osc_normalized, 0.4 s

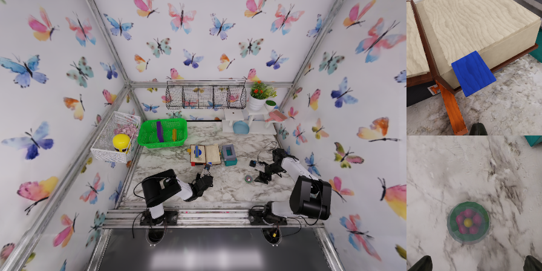R 226 -285 73, 10 43 -90, 94 -33 -5, 77. L 254 26 46, 83 -32 -46, -38 -92 -4, 0. Camera -124 59 888, 64 0 -77, 0 -100 0

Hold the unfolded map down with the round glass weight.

[-0.007, 0.001, -0.001, 0.001, -0.001, 0.007, -0.64, -0.003, 0.000, 0.002, 0.000, 0.006, -0.001, 1.00]
